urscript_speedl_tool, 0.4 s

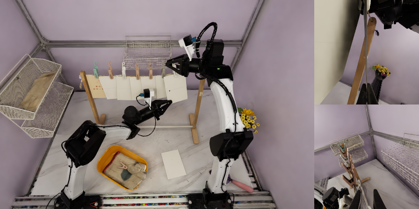R 55 419 570, -94 13 31, 33 22 92, 18. L 61 589 497, 89 -33 32, 21 -33 -92, 0. Camera 888, 0 77 63, 100 -1 0

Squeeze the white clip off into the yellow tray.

speedl(in_tool([0.024, 0.015, -0.004, -0.60, 0.12, 0.07]), a=5) # right
rq_move(219) # right
speedl(in_tool([0.000, 0.000, 0.000, 0.00, 0.00, 0.00]), a=5) # left
rq_move(255) # left
